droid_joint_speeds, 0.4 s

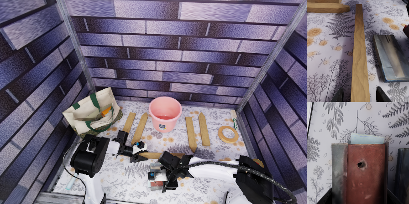R joints 60 91 50 -31 -14 -34, 127 -6 37, -5 38 -92, 100 10 -2, 62. L joints -14 108 44 -4 63 64, 276 89 28, -3 -90 -44, -100 2 2, 43. Camera -115 51 885, 70 -1 -71, -1 -100 1

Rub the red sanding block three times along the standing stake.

[-0.05, -0.19, 0.24, -0.38, 0.10, 0.26, 0.54, 0.00, 0.01, 0.00, 0.04, 0.01, 0.00, 1.00]
